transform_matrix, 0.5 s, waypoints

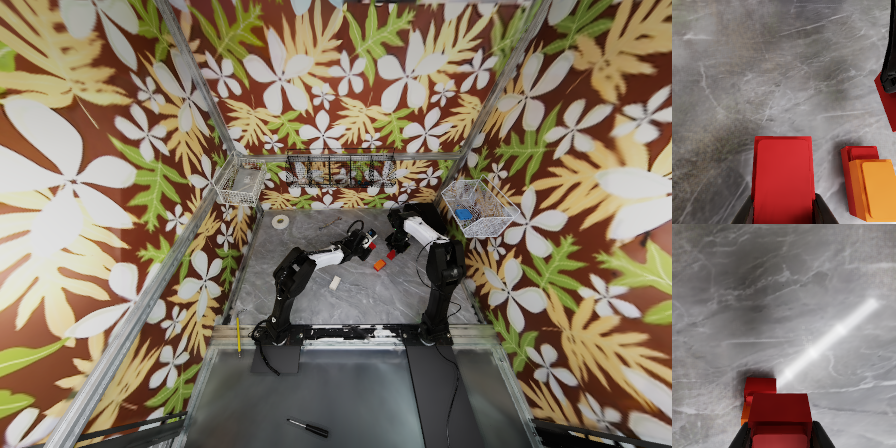R 354 -222 95, -4 0 -100, -73 -68 3, 31. L 374 -94 99, 46 -59 -66, -79 -62 0, 31. Camera -138 52 922, 64 2 -77, 0 -100 -2
right matrix: 0.678 -0.734 -0.042 0.354 -0.735 -0.678 -0.003 -0.222 -0.026 0.033 -0.999 0.095; gripper: 0.031
left matrix: 0.410 -0.785 0.464 0.374 -0.516 -0.619 -0.592 -0.094 0.752 0.003 -0.659 0.099; gripper: 0.031

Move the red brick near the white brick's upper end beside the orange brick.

right matrix: 0.651 -0.759 0.001 0.354 -0.759 -0.651 0.007 -0.224 -0.005 -0.005 -1.000 0.116; gripper: 0.000
left matrix: 0.440 -0.766 0.469 0.284 -0.516 -0.643 -0.566 -0.080 0.735 0.007 -0.678 0.106; gripper: 0.000
